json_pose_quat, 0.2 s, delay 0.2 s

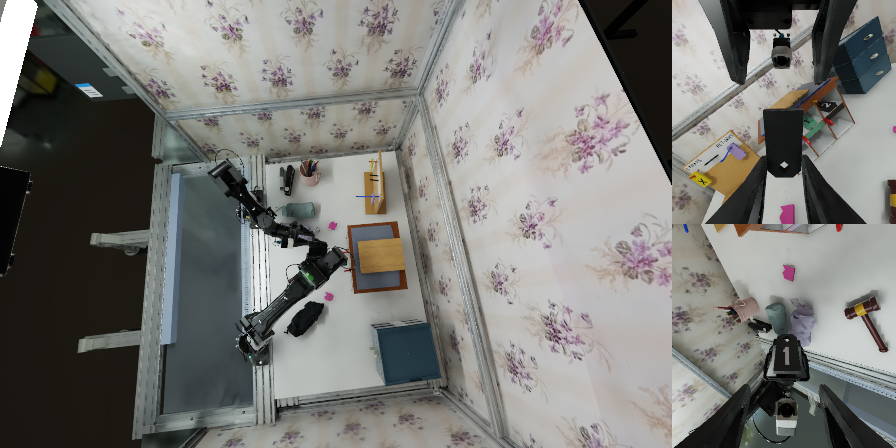R 282 27 269, -13 63 -77, -28 -77 -58, 66. L 267 82 197, 92 -38 6, -28 -77 -57, 34. Camera 352 -168 1279, 3 27 -96, 99 -11 0
{"right": {"position": [0.282, 0.027, 0.269], "rotation": [0.323, -0.934, 0.111, 0.108], "gripper": 0.066}, "left": {"position": [0.267, 0.082, 0.197], "rotation": [0.079, -0.603, 0.329, -0.722], "gripper": 0.034}}

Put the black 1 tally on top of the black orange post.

{"right": {"position": [0.283, 0.027, 0.265], "rotation": [0.319, -0.935, 0.111, 0.111]}, "left": {"position": [0.267, 0.082, 0.198], "rotation": [0.079, -0.603, 0.328, -0.722], "gripper": 0.022}}
